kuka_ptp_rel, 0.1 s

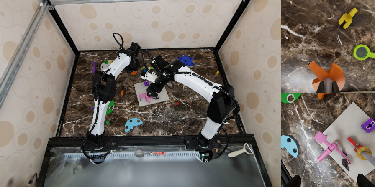R joints 40 102 89 -60 -15 -15, 277 -16 166, 6 39 -92, 85 -51 -16, 85. L joints -23 134 119 -57 -5 -42, 489 102 82, 31 -4 -95, 29 -95 13, 11. Camera -150 43 923, 47 1 -88, -2 -100 -2

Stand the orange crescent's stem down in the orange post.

R: PTP_REL {A1 -0.91, A2 -1.01, A3 -0.97, A4 1.30, A5 -1.77, A6 3.31}
R: GRIP(80.1)
L: PTP_REL {A1 0.25, A2 -1.54, A3 -2.82, A4 4.11, A5 2.41, A6 -1.51}
L: GRIP(0.0)
